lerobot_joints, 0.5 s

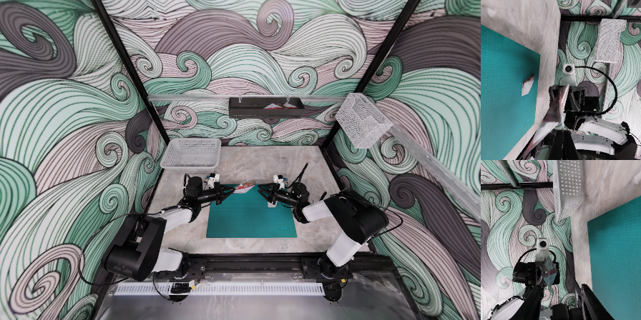R joints 24 104 27 68 -40 87, 315 -41 135, 42 90 -11, -7 -9 -99, 40. L joints -13 84 26 37 55 -75, 293 94 162, 34 -92 -19, 9 -17 98, 1. Camera -58 59 800, 65 0 -76, 0 -100 0
{"right_j1.pos": 24.4, "right_j2.pos": 103.7, "right_j3.pos": 26.9, "right_j4.pos": 67.8, "right_j5.pos": -40.5, "right_j6.pos": 86.5, "right_grip.pos": 44, "left_j1.pos": -12.5, "left_j2.pos": 83.8, "left_j3.pos": 26.4, "left_j4.pos": 37.4, "left_j5.pos": 55.0, "left_j6.pos": -75.1, "left_grip.pos": 1}

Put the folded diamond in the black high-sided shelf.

{"right_j1.pos": 26.9, "right_j2.pos": 104.7, "right_j3.pos": 24.3, "right_j4.pos": 78.7, "right_j5.pos": -35.0, "right_j6.pos": 90.5, "right_grip.pos": 44, "left_j1.pos": -12.5, "left_j2.pos": 83.8, "left_j3.pos": 26.4, "left_j4.pos": 37.4, "left_j5.pos": 55.0, "left_j6.pos": -75.1, "left_grip.pos": 0}
